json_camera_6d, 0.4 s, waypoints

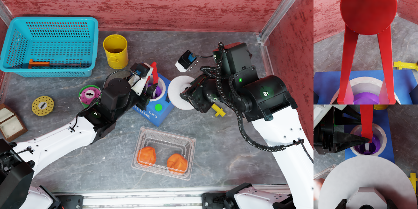R 89 -38 636, -50 -5 86, 65 -68 33, 36. L -24 -74 753, 57 -52 64, 78 59 -21, 40. Camera 851, 6 -39 -92
{"right": {"position": [0.089, -0.038, 0.636], "rotation": [-0.572, -0.728, -0.378, 0.649, -0.684, 0.334], "gripper": 0.036}, "left": {"position": [-0.024, -0.074, 0.753], "rotation": [0.268, -0.617, -0.739, 0.775, 0.594, -0.214], "gripper": 0.040}}

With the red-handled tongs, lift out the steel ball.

{"right": {"position": [0.089, -0.038, 0.636], "rotation": [-0.572, -0.727, -0.379, 0.649, -0.684, 0.333], "gripper": 0.026}, "left": {"position": [-0.023, -0.086, 0.720], "rotation": [0.276, -0.626, -0.729, 0.776, 0.593, -0.215], "gripper": 0.035}}
